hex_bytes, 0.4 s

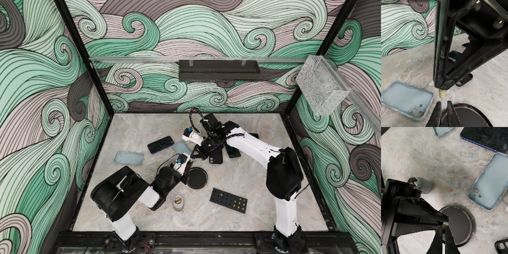R 14 754 460, -61 79 -4, 38 33 86, 4. L 1 793 445, 60 21 77, 79 0 -62, 10. Camera 908, 0 77 64, 100 0 0

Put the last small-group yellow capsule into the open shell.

7FB7FC7FD800800800F99800800800800800800EE2
